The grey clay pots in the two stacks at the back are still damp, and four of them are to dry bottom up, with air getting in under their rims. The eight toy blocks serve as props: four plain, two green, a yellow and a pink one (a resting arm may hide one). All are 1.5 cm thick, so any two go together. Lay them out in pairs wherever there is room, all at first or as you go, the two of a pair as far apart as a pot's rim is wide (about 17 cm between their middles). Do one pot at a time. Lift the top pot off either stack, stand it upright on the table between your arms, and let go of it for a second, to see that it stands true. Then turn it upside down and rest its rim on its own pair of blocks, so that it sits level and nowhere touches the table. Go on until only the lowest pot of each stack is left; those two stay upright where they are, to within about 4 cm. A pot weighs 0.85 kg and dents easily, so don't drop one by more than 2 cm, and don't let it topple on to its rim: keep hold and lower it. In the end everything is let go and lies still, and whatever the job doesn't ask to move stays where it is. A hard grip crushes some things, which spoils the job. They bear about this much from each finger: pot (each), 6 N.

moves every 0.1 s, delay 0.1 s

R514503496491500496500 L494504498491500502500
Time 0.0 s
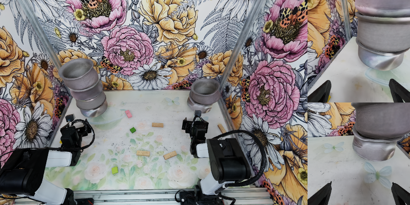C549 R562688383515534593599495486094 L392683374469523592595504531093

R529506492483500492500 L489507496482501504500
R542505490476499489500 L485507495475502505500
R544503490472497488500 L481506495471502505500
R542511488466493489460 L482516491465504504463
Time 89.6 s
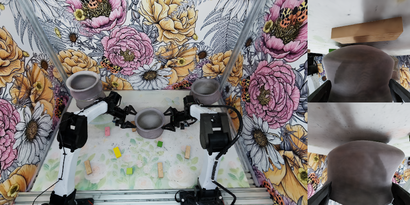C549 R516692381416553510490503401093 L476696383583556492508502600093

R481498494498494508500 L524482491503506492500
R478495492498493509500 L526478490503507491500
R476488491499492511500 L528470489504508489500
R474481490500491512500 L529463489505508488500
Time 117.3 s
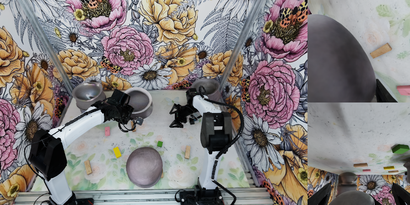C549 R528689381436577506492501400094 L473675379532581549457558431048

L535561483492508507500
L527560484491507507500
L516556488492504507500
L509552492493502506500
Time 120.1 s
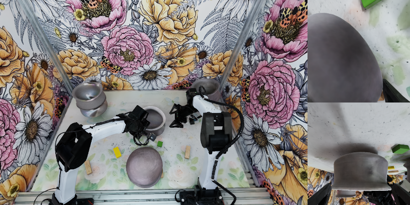C549 R528689381436577506492501400094 L489703372530588536444547432070

R500501500 L489477487496500503500
L487459488497496500523
R500502500500500501500 L487440490498493496523
R499502500 L487438498495482490512
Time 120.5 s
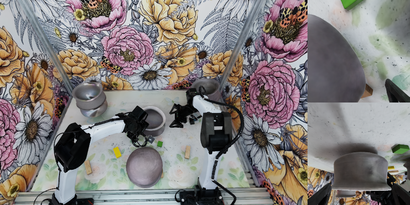C549 R528689381436577506492501400094 L485702368525592530442539429087

R499502500 L485447502490473485500
R499503500500500502500 L484467505482464482500
R499503500 L483481504477459481500
R498503500 L487484504475456480500
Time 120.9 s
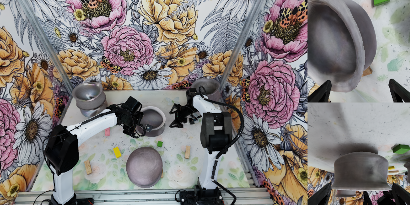C549 R528689382436576506492502400094 L480688371528591531468539414093

R499504499 L491486505474455479500
R499505498498500502500 L493492504472455479500
R499505498 L493497504470454480500
R499506498 L493499503469454481500
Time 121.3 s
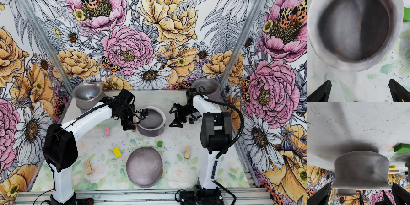C549 R527689382435575507492502400094 L475682376533591526515522404093

R500507498498500502500 L494497503468454482500
R500507498 L495497503468454482500
R500507498 L496497503468454483500
R500507499 L496499501467454483500
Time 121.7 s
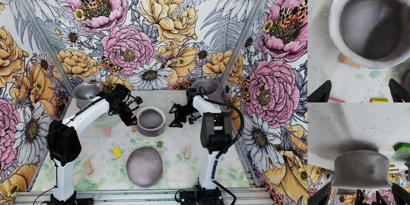C549 R527689382434575507492502400094 L471681380538591518559492419093

R500507499498501502500 L497500501467454484500
R500507499 L499501501466455485500
R499507500 L500501501466455485500
R499505501499500501500 L501502501465455486500
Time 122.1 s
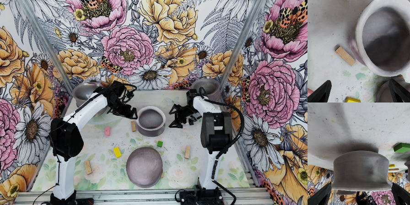C549 R527690382433574506492501400094 L468681383543589512584465459093

R498504501 L501504499464455486500
R498503500500500502500 L503505500463455487500
R499503500 L504506499462456487500
R499503500 L505507500462456488500
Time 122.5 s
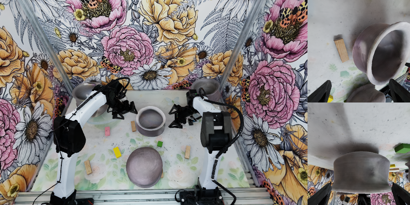C549 R527691382432573506492501400094 L467683385549587505586450511093

R499502501 L506508499461457488500
R499502501 L507509499461457488500
R499502500500500501500 L508510499460457489500
R499502500 L509510499459458489500
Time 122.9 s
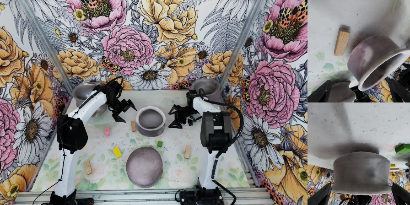C549 R527691382431572507492501400094 L467686385556583500566456561093

R499502500499500502500 L510512501459458489500
R499501500 L511512502459458489500
R499501500 L511512502458458489500
L509509499468470491500
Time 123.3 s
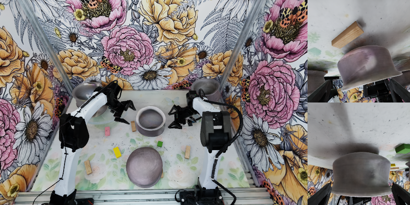C549 R526692382430571506492500400094 L469690386563578496531479593093

L506509497478482494500
L505507495486491496500
L504505495490495496500
L503506494492498496500
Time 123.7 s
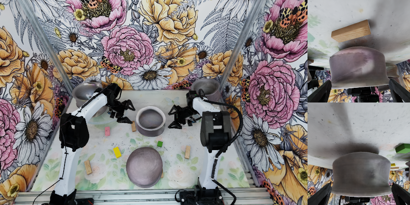C549 R526692382430571506492500400094 L470690387566575496511494599093

L503506493492499497500
L502506494494499498500
L500505495495500499500
L499501496
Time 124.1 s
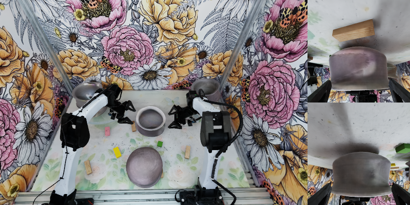C549 R526692382430571506492500400094 L471692386568573494510499600093

L499499498
L499498499
L500497501
L501497501
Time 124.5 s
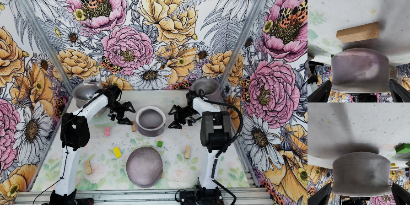C549 R526692382430571506492500400094 L471693385569572492509502600093

L501497502
L501498502
L501498501
hold
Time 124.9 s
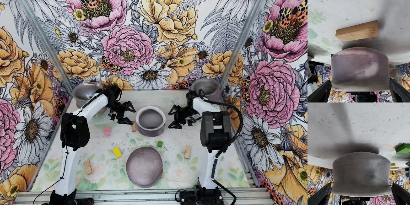C549 R526692382430571506492500400094 L471692386569572492510501600093

hold
hold
R496502503502500505500 L504502502501499495500
R492504507503501509500 L509505505501499491500
R487506507503501513500 L514507504500498487500
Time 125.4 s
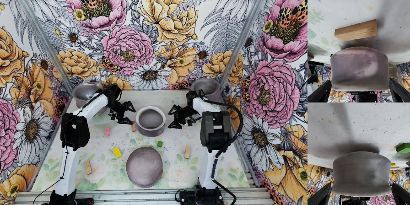C549 R526692382429570507492501400094 L472693386570571492510501599093

R483507507503501515500 L517504505501498484500
R480506505503500516500 L520501502500499483500
R478503504503499516500 L521495501501500482500
R477498503503498513500 L523488500502501485500
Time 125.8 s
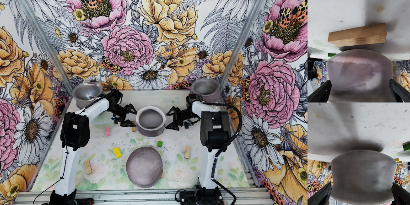C549 R522695383420560509489500401094 L475697386578562492509502600093

R477495502502497510500 L524487497502502489500
R477492499502496508500 L523483495502503491500
R479492496501495507500 L523483490501504492500
R479490494500494507500 L525480487500505491500
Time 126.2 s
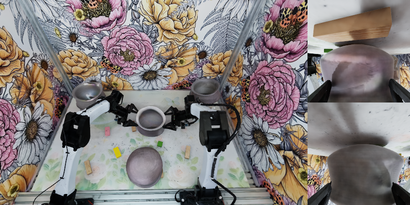C549 R518694384416553509490501401094 L478696386583556492509501600093

R475487493501493509500 L529477485500507490500
R473480492501493511500 L531469483501508488500
R471474491501492512500 L534462481501509487500
R470465491502491514500 L534452481502509485500
R469456491503491516500 L535442480503510483500
R474451495506492513500 L534435483506510483500
R475445495509492513500 L536426485510510482500
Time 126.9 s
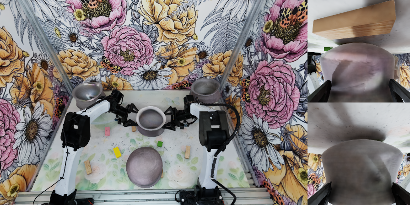C549 R516693382414550507491499400094 L479695386583554491509502600093

R474437498518491513500 L537418488519510481500
R474431501527490513500 L537412491527510480500
R473428498538489513500 L536406488539509478500
R472429494547487513500 L535403485549509478500
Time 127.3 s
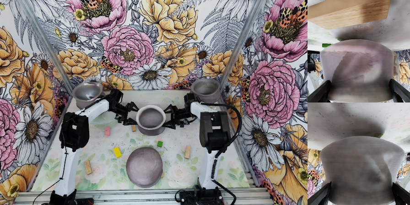C549 R516688383413549510492505400094 L479691387585553495508496600093

R470434487550486513500 L531407479554509479500
R468435487552484513500 L527409478557508479500
R465436486554483512500 L521412477558508480500
R462434485555481512500 L515412477560508481500
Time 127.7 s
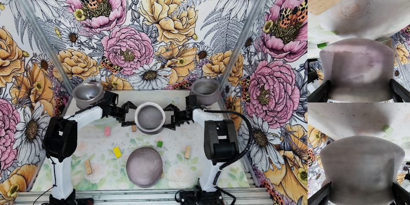C549 R514681379412544521495535406094 L478684382587548513505467594094

R458431484557480513500 L508411475561508483500
R454428483559479513500 L502410474563507484500
R449429481559477514500 L495411470564508485500
R447430479559475514500 L492412467565508486500
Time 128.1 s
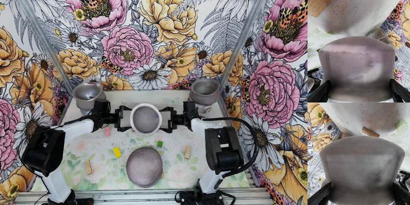C549 R508678374410535525501561421094 L471679375587539530500439580094

R445429478559474515500 L488414465565509489500
R444427475560473516500 L485416463565509491500
R443425474561472517500 L483419462565510494500
R444427472561472518500 L482424459564511497500
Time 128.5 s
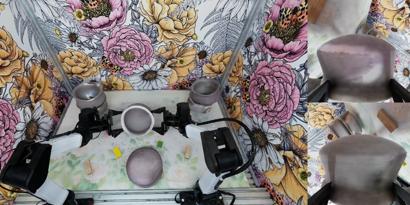C549 R496673371405522521507583445094 L460673368586525544495417556094

R447432470559473518500 L484431458563513500500
R451433468559473519500 L485435457562514503500
R456434468559475519500 L488439460561515505500
R460434468560476519500 L489443462560515507500
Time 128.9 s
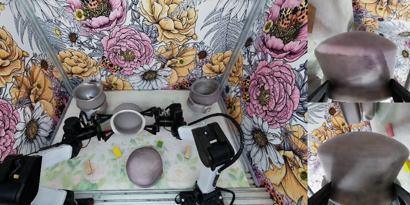C549 R484669367401509508507596473094 L449668361586512550497404527094

R468436469561479519500 L494446466560515509500
R473439467561480518500 L496451469558514510500
R483442466561483518500 L503454472558514512500
R489445466560486517500 L507457474557514513500
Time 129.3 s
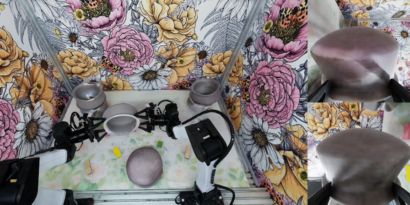C549 R478664363400500495500600503094 L443663356589502545504400497094

R496451469559489516500 L513464476556515513500
R500457471557491514500 L517470477554516514500
R504466471555493512500 L521476479552516514500
R507471471553494510500 L523478482550516513500
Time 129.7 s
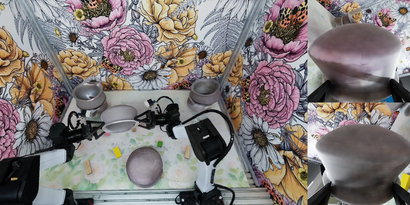C549 R479661359401498487493593535094 L444660352594498535511406466094

R509474471552495509500 L524480483550516513500
R509476473552495508500 L524482483550515513500
R505478474549494507500 L521487482547514512500
R502480475547492506500 L517490482544512511500
